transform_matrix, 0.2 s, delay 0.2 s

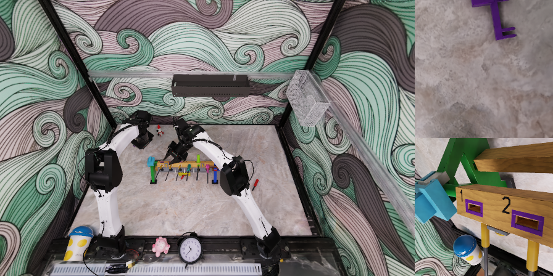R 352 133 158, -20 69 -70, -35 -72 -60, 32. L 485 288 118, 31 22 -92, 82 -55 15, 29. Camera -134 -53 896, 65 -1 -76, 0 -100 1
right matrix: 0.916 -0.346 -0.201 0.352 -0.120 -0.717 0.686 0.133 -0.382 -0.605 -0.699 0.158; gripper: 0.032
left matrix: 0.478 0.820 0.314 0.485 0.804 -0.553 0.220 0.288 0.354 0.148 -0.924 0.118; gripper: 0.029

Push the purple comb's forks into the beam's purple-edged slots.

right matrix: 0.915 -0.347 -0.204 0.354 -0.120 -0.720 0.684 0.134 -0.384 -0.601 -0.701 0.154; gripper: 0.034
left matrix: 0.360 0.885 0.296 0.528 0.758 -0.463 0.460 0.308 0.544 0.059 -0.837 0.090; gripper: 0.030
